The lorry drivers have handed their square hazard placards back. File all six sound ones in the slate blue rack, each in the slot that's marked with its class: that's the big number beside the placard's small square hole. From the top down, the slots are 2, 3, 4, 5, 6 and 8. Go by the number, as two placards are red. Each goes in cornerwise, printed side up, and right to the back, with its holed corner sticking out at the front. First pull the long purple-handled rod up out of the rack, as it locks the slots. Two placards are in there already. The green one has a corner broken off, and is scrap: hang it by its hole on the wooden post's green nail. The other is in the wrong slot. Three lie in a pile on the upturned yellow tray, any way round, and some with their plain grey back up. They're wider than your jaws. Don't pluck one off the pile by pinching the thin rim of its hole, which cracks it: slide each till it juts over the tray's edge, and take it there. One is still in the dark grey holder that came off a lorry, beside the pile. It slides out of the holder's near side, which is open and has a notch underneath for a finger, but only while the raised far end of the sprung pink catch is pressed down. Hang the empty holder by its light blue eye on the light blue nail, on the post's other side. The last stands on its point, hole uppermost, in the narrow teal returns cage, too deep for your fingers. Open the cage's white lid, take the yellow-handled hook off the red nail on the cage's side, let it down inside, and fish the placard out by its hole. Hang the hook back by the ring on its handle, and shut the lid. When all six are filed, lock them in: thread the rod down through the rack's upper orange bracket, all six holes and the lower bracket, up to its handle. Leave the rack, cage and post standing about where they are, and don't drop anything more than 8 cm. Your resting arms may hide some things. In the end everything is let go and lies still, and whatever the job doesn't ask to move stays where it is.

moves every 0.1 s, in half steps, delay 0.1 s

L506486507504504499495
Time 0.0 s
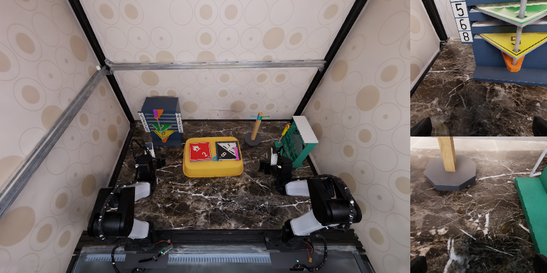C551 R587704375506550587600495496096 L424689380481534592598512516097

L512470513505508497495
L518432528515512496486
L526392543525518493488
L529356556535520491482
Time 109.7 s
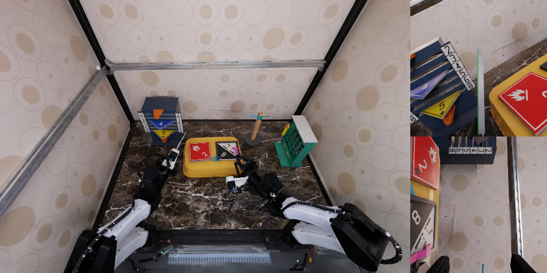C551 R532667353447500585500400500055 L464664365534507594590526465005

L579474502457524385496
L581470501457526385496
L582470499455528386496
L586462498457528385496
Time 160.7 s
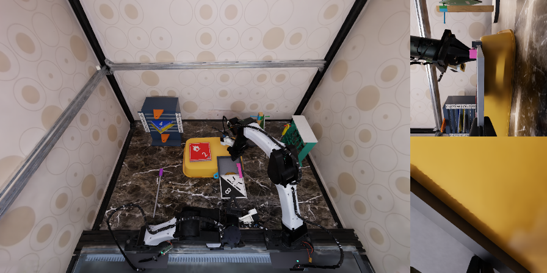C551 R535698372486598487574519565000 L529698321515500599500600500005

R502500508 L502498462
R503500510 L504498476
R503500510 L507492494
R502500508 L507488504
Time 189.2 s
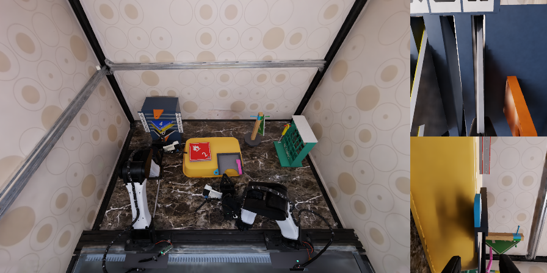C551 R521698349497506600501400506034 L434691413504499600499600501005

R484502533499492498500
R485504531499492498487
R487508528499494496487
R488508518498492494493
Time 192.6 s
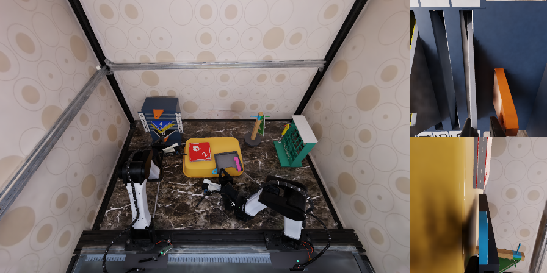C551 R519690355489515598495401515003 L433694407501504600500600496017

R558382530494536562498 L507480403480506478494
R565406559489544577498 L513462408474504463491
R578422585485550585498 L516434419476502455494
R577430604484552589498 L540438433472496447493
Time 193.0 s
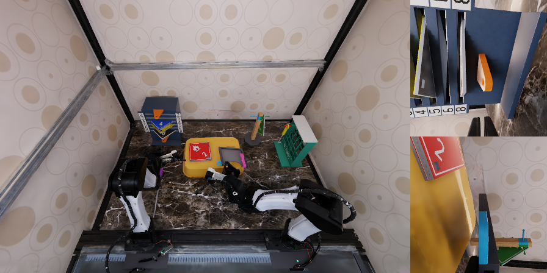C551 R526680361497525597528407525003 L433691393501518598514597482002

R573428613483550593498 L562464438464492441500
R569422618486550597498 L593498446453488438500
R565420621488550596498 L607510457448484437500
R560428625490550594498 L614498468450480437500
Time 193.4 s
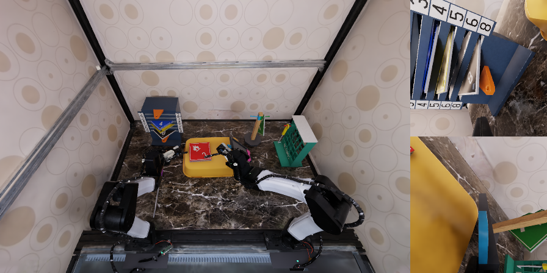C551 R538675379506543590571435526003 L447685386505536593540584465000

R555442628489548590498 L613488472453476438500
R547450632490546587498 L607486476456474441500
R540450636492546587498 L600486480459472445500
R531452633500540572498 L587494485462470450500
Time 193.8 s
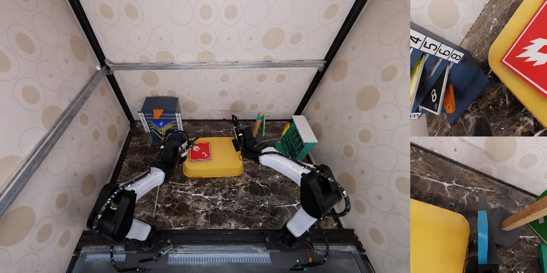C551 R546674398505561579597477512003 L466681383509555583565560453000

R527454625507534558498 L577504486464470458500
R525460603515522533498 L567504488467470463500
R527460588522514513498 L562498494470470466500
R534452567527510501498 L560494499473470470500
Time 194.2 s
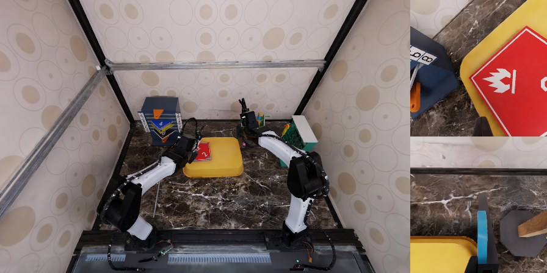C551 R550679411499569572600502499003 L478683382508569572580539454000

R539440560530508496498 L556494502476472473500
R533426555533508493498 L554498500477472475500
R528426553535508491498 L551500499476472479500
R523426550534508489498 L548498500476472481500
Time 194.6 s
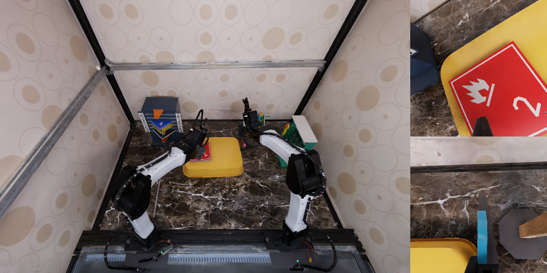C551 R552681412498570571600505498003 L486683383505578563589525463000

R519426549534506489498 L548498502476472481500
R519426549534506489498 L543498499477472483500
R519426549534506489498 L543502499477472485500
R519426549535508491498 L543504497476472486500
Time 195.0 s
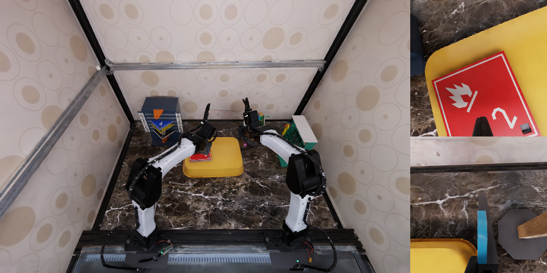C551 R552680412498569572600503499003 L493683385500584554595516475000

R518432545531508492498 L544506495476472486500
R514444538528508495498 L544506493473474484500
R511460526520506497498 L545508490471474485500
R505476517513504501498 L547508490471474485500
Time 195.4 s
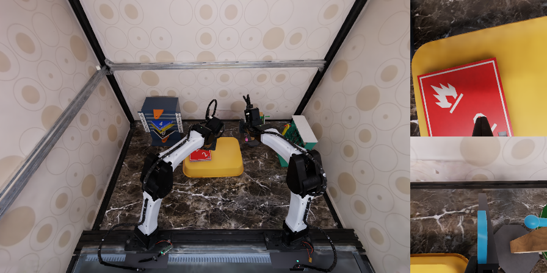C551 R554673417502561579600500497003 L498683387496590544599510489000

R501486510509502502498 L546510488471476485500
R497492505 L546516488475478484500
R498496501 L545518492477482485500
L537532492484490488500
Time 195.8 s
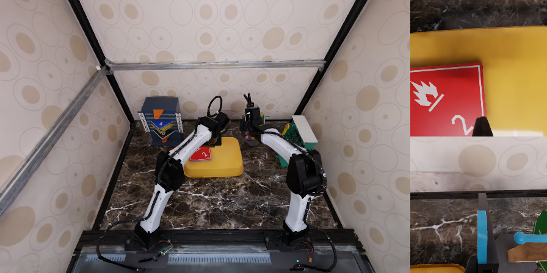C551 R554671419503558582600500496003 L505684389496594535600504502000

R499504496 L529546492489496490500
R499506496 L519540485490500494500
R499506496 L523518494497502490500
R499506496 L528496503503504487500
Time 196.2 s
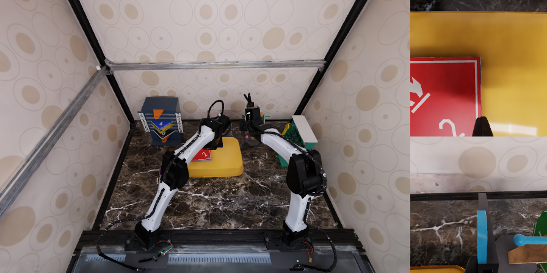C551 R554671419503558582600500496003 L505690387494596529600505506000

R499504496 L525496502503506489500
R499506496 L525496500501506489500
R499506496 L523496500501506489500
R499506496 L521492501502504491500
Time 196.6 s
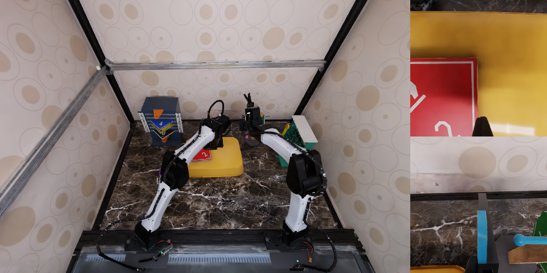C551 R554671419503558582600500496003 L506691387496596529600503505000

R499504496 L515492500502504493500
L508492500
L502492499
L498488501
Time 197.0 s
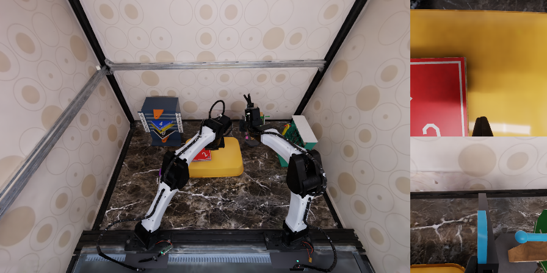C551 R554672418503558581600500496003 L508692387499596529600500504000

L498484501
L498484501
L498490501
L498496501
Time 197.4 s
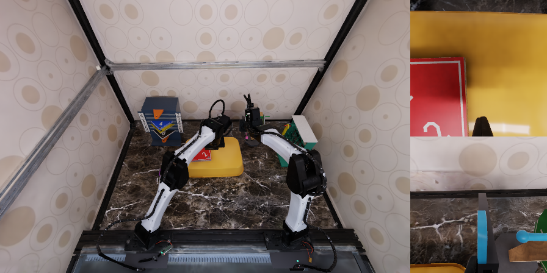C551 R554672418503559581600500496003 L508690387500596530600499504000

R500496500
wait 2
R506498500
R514500498
R520504499
R525502500
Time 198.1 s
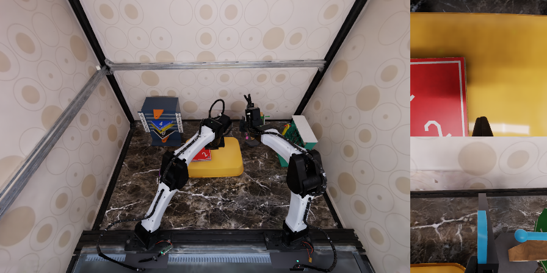C551 R556674418503560580600500496003 L508690387500595530600499504000

R521492501
R518484504
R515480502506496498498
R515480502506496498498
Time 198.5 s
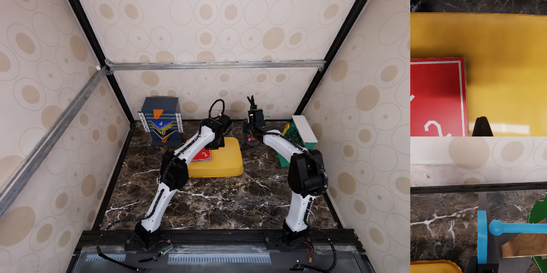C551 R559676418503561579600501495003 L508690387500595530600499504000

R518482504506498498498
R524482504506500498498
R532484504506502498498
R540486502505504497498
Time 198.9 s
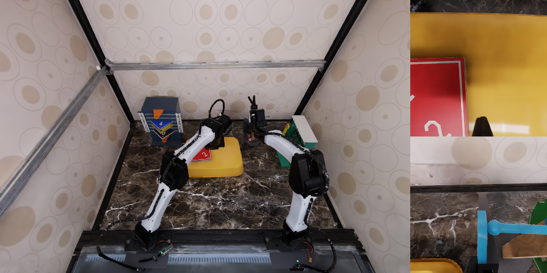C551 R559675417500561579600502498003 L508690387500595530600499504000

R538488502505504497498
R530490503503506495498
R523492502503504495498
R519494503503504495498
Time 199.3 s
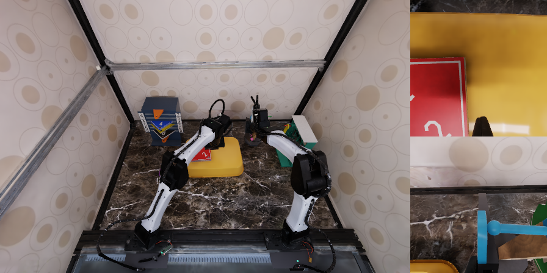C551 R562675417500560580600502498003 L508690387500595530600499504000

R519494503503504495498
R519494503503506497498
R519492501501506498498
R517494502501506498498
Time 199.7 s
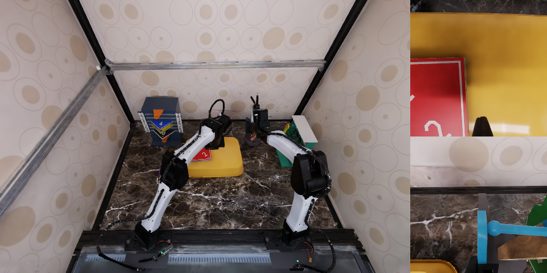C551 R562675418500560580600501499003 L508690387500595530600499504000

R517494502501506498498
R515494502
R513494501
R509496502
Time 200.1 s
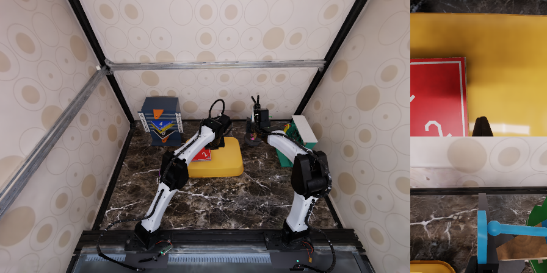C551 R563674418501559581600501498003 L508690387499595530600499504000

R506498500
hold
hold
hold
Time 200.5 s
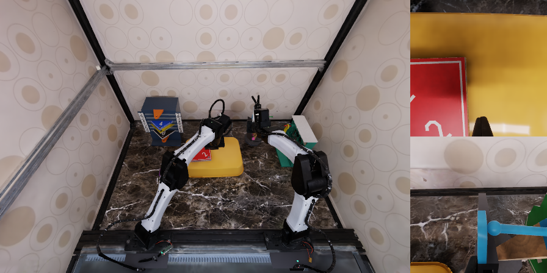C551 R564674418503559581600500496003 L508690387499595530600499504000

hold
hold
hold
hold
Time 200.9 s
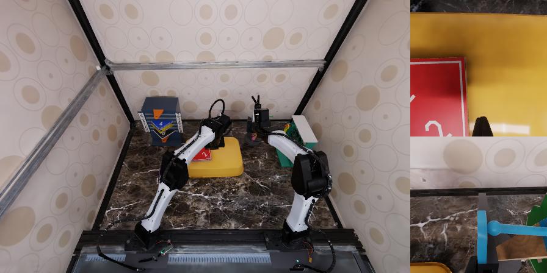C551 R564674418503559581600500496003 L508690387499595530600499504000

R494498500
R489496499
R485494500
R480490501
R473490501
R469492502
R466494503
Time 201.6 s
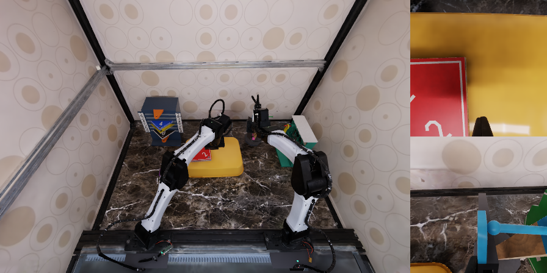C551 R563673417504559581600500495003 L508690387499595530600499504000

R466496505
R472496505
R476502504
R470502506499492502498
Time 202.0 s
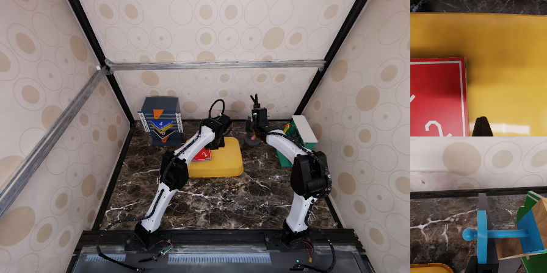C551 R563672417507559581600499492003 L508690387499595530600499504000

R467502507499490504498
R467502507499490504498
R467502507501490504498
R471502508501492504498
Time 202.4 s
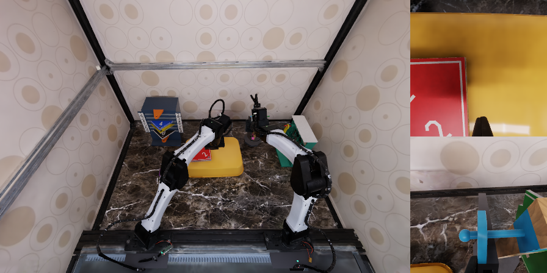C551 R563672417507560580600499492003 L508690387499595530600499504000

R475502509503492503498
R479502506503492503498
R485500504502494501498
R490500503
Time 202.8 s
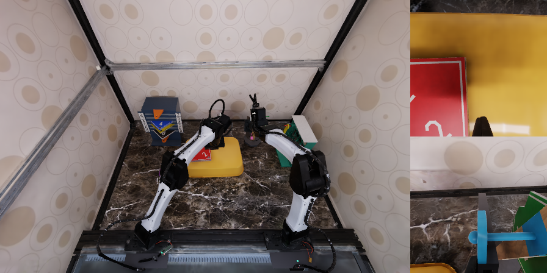C551 R562672418506559580600499493003 L508690387499595530600499504000

R490500503
R490500503
R492500502
R496500501
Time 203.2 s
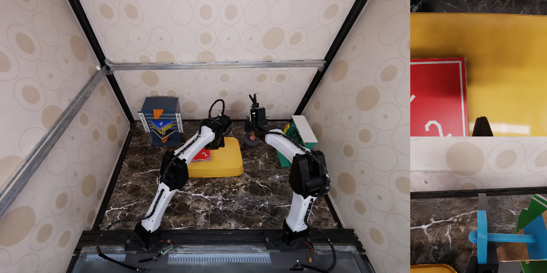C551 R561672418505559581600500494003 L508690387499595530600499504000

R498500499
hold
hold
hold
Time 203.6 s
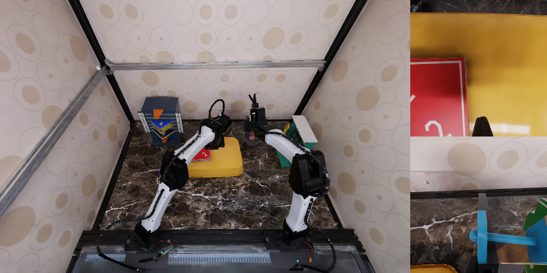C551 R561672418504559581600500495003 L508690387499595530600499504000

hold
hold
hold
hold
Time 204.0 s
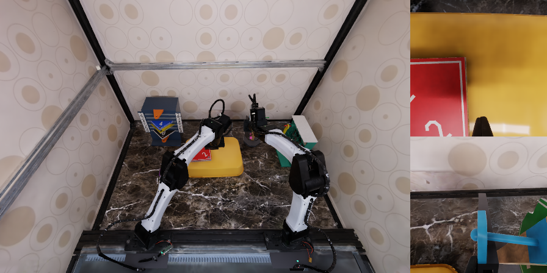C551 R560672418504559581600500495003 L508690387499595530600499504000

hold
hold
R506500498
R506500498
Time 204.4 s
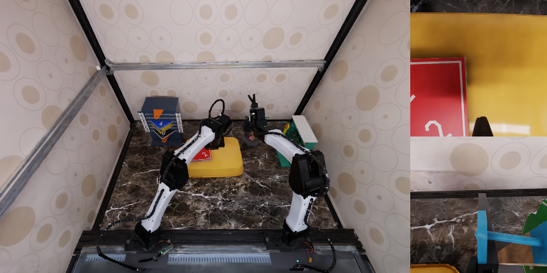C551 R560672418503558581600500496003 L508690387499595530600499504000

R506502498
R506502498
R506502498
R504502499
R508502498
R510502497
R512502497
R514502496
R517502493
R521504494
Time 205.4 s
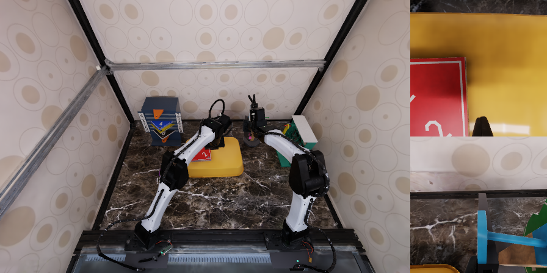C551 R559673419502558582600501497003 L508690387499595530600499504000

R529504492
R532504489
R526500489
R520498489
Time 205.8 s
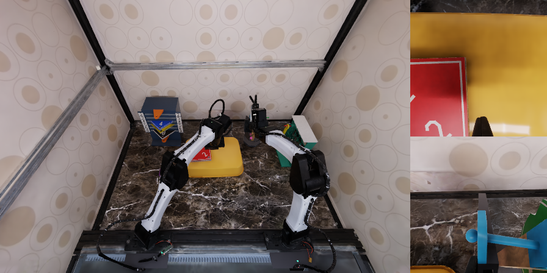C551 R562674419502558582600501497003 L508690387499595530600499504000

R516496490
R516496490
R514496490
R514496490
R508500492
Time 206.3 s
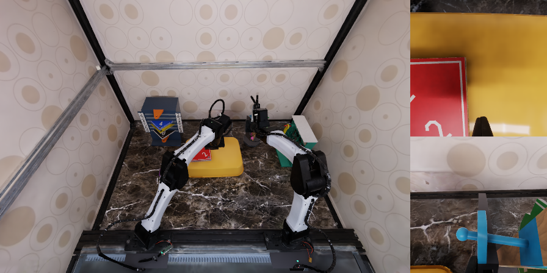C551 R563673418503557582600501496003 L508690387499595530600499504000

R504504493
R503506495
R501506496
R501504498
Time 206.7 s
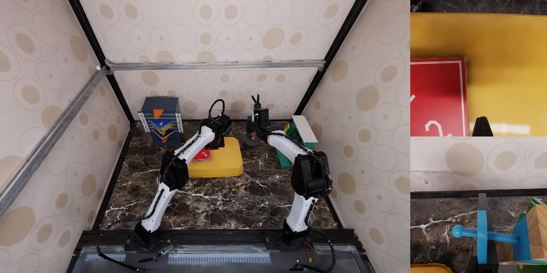C551 R563673418503558581600500496003 L508690387499595530600499504000

R501504498
hold
hold
hold
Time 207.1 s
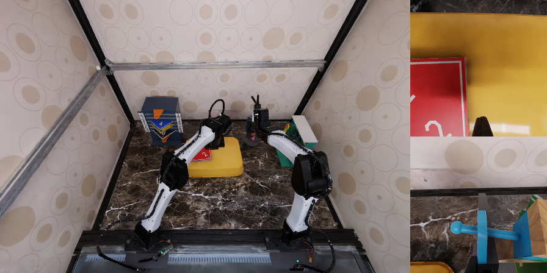C551 R563673417503559581600500496003 L508690387499595530600499504000

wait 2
R501500502
R500502500
R500502500500500500515
R501502502500500500515
R501500502500500500511
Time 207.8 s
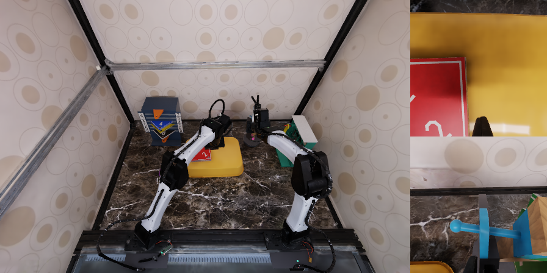C551 R563673417503559581600500496016 L508690387499595530600499504000

hold
R499504502
R499504502
R500498492
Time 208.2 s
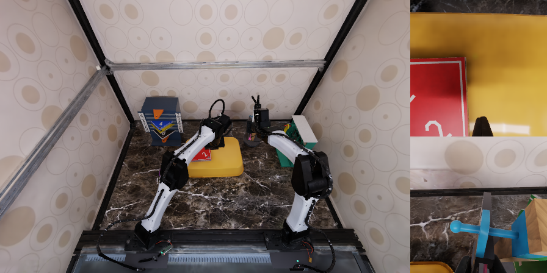C551 R564673417503559581600500496016 L508690387499595530600499504000

R499492480
R498478459
R497466441
R483472428496494499500
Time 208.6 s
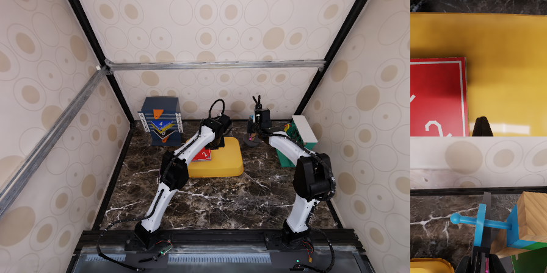C551 R565670413503558582600501496016 L508690387499595530600499504000

R471490421491488498500
R441542410481472497495
R420584401473460493495
R408610394467450492494 L501508504
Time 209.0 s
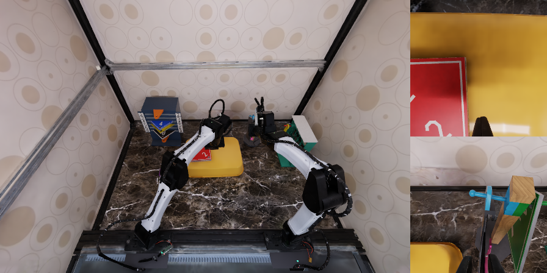C551 R559668401497559581600499504012 L508690387499595530600499504000

R401612392467446492500 L502518506502500499500
R403602391471446493500 L502528506
R403594393474448495500 L503532503
R419582412479456497493 L504518507505500497500
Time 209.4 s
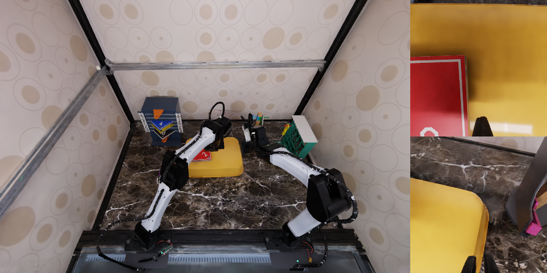C551 R546685384481572567595498530008 L507696386497596527600502504000

R434572431484464500493 L504508509507500494500
R459558461492478500500 L504492509509500494500
R474552480496486501500 L506488509509500494500
R483550492497492503500 L506486507507500496500
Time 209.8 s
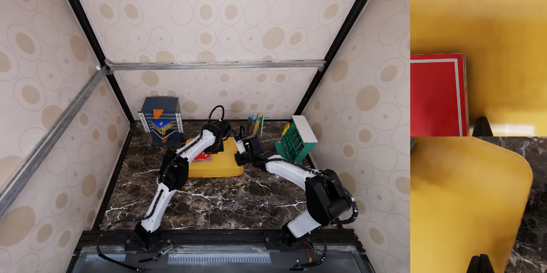C551 R539694376474576560591499542000 L507699386497596527600502504000

R485560491494494502500 L504486507505500497500
R487556491492494500500 L504486507
R489546490492496500500 L503486505
R488530493494496500500 L503488505
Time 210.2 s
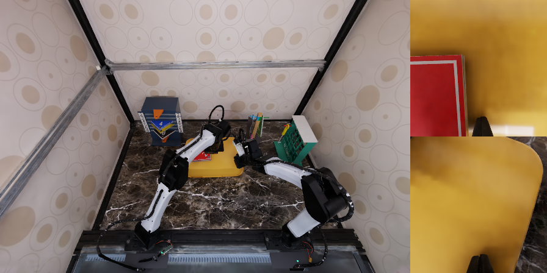C551 R539698376473575560590499543000 L508699387498596528600501504000

R488524493494496500500 L503488505
R489526490494496500500 L501488504
R491528490494496500500 L501488502
R491526490494496500500 L501488502
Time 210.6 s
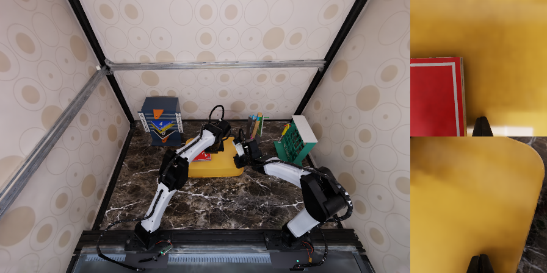C551 R538698376472575560590499543000 L508699387498596529600501504000

R493522489494496500500 L501490502
R496520486491498498500 L501490502
R500520485491498496500 L501492502
R502520485491498496500 L500496500
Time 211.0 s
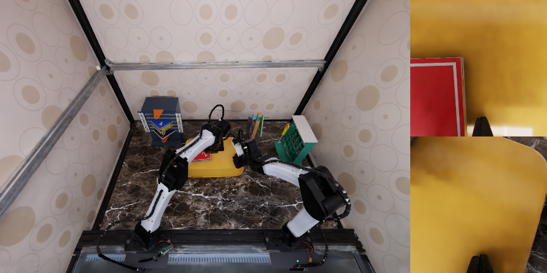C551 R537698377471574561590500544000 L508698387499596529600500504000

R502520485491498496500 L500498500
R502520485491498496500
R503520487491498496500
R503518487491498496500
